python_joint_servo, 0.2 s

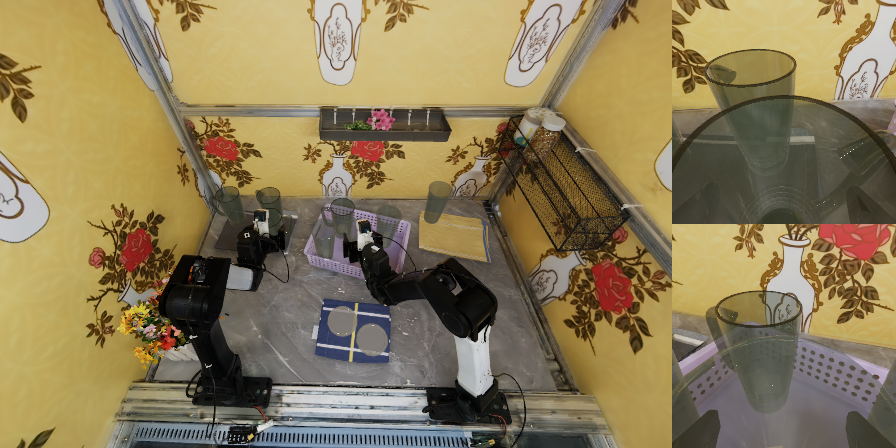R joints 39 117 55 52 23 4, 455 -15 126, 94 28 -17, 29 -96 0, 80. L joints -4 104 39 52 1 1, 478 281 121, 97 -6 -25, -7 -100 -2, 80. Camera -120 16 883, 63 4 -78, 6 -100 -1
right.servo_j([0.688, 2.049, 0.963, 0.899, 0.396, 0.071])
right.gripper.move(0.080)
left.servo_j([-0.067, 1.823, 0.675, 0.910, 0.018, 0.025])
left.gripper.move(0.080)

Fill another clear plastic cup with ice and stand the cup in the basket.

right.gripper.move(0.079)
left.servo_j([-0.054, 1.863, 0.671, 0.953, 0.019, 0.006])
left.gripper.move(0.067)
